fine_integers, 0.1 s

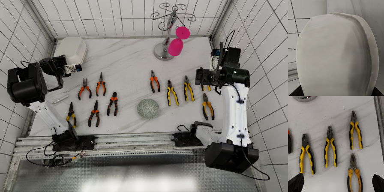R 231 -347 227, 56 -5 -83, -9 -100 0, 93. L 466 408 81, 92 1 -40, -40 -1 -92, 74. Camera -183 -34 845, 47 -2 -88, -4 -100 1
23068,-34651,22665,29728,-1383,9096,9298,46639,40843,8145,-15145,14931,-9824,7395

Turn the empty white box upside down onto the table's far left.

22955,-34494,22582,29767,-1341,9016,9324,46301,41182,6416,-15132,14779,-9792,3506
